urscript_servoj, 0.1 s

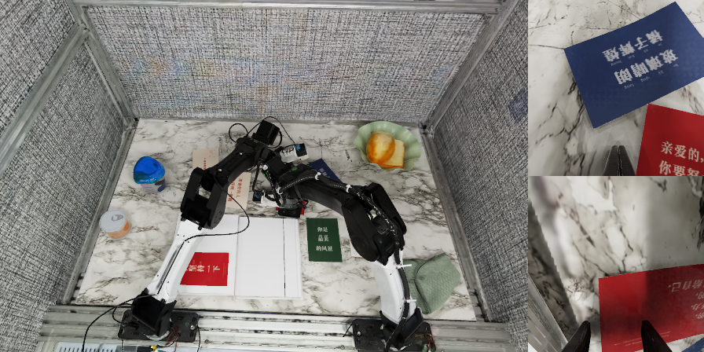R joints 40 126 93 -49 10 -44, 361 -43 18, 22 -5 -97, 97 -12 22, 41. L joints -25 157 135 -38 37 48, 510 -57 13, 9 -72 -69, -99 -11 -2, 0. Camera -132 24 933, 56 2 -83, 4 -100 0
servoj([0.6948, 2.1956, 1.6172, -0.8480, 0.1749, -0.7706]) # right
rq_move(143) # right
servoj([-0.4428, 2.7468, 2.3600, -0.6608, 0.6498, 0.8316]) # left
rq_move(255) # left

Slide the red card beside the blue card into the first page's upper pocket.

servoj([0.6889, 2.2123, 1.6202, -0.8371, 0.1744, -0.7759]) # right
rq_move(146) # right
servoj([-0.4451, 2.7482, 2.3414, -0.6692, 0.6535, 0.8255]) # left
